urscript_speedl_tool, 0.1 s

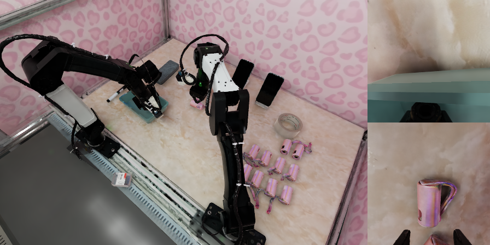R 70 658 606, -8 99 12, 48 -7 87, 40. L -137 704 591, 25 95 17, -79 30 -53, 25. Camera 733, 0 81 58, 100 0 0

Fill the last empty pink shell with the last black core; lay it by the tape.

speedl(in_tool([0.000, 0.000, 0.000, 0.00, 0.00, 0.00]), a=5) # right
rq_move(146) # right
speedl(in_tool([0.001, 0.019, 0.002, -0.03, 0.01, 0.00]), a=5) # left
rq_move(255) # left
